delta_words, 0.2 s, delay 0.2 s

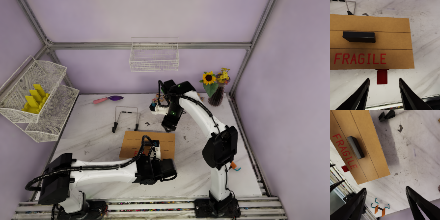R 30 670 461, -14 99 6, 35 0 94, 80. L -33 756 296, 9 81 58, 100 -5 -8, 57. Camera 881, 0 77 63, 100 0 0

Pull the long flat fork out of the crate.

R down 1 away 2 tipaway 0 close 1 L left 8 down 7 ccw 1 tipleft 2 close 1
